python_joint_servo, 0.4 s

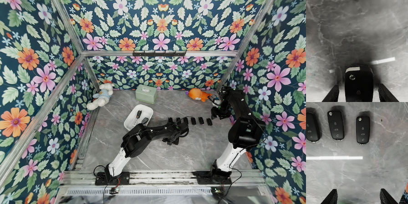R joints -13 107 97 -81 0 -13, 336 -382 150, -2 0 -100, 0 -100 0, 54. L joints -61 125 92 -51 -8 -47, 231 -63 15, 16 -2 -99, -23 -97 -2, 56. Camera -122 67 896, 63 -1 -78, -1 -100 0
right.servo_j([-0.219, 1.862, 1.694, -1.412, -0.001, -0.221])
right.gripper.move(0.054)
left.servo_j([-1.070, 2.184, 1.611, -0.897, -0.132, -0.828])
left.gripper.move(0.056)

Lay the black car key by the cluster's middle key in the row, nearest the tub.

right.servo_j([-0.218, 1.835, 1.672, -1.413, -0.002, -0.221])
right.gripper.move(0.055)
left.servo_j([-1.070, 2.184, 1.611, -0.897, -0.129, -0.828])
left.gripper.move(0.057)
